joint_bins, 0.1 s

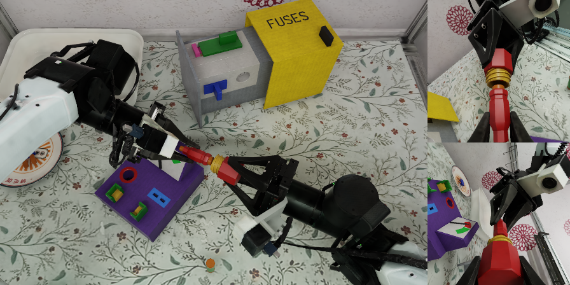R joints 37 69 19 47 -26 -71, 235 -32 211, 45 89 -2, 29 -13 95, 38. L joints -19 102 84 -63 64 108, 274 45 214, -24 -87 -43, -79 44 -44, 21. Camera 15 5 708, 49 -1 -87, -1 -100 0

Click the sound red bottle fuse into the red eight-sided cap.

128 128 128 128 128 128 0 128 130 132 123 128 132 0
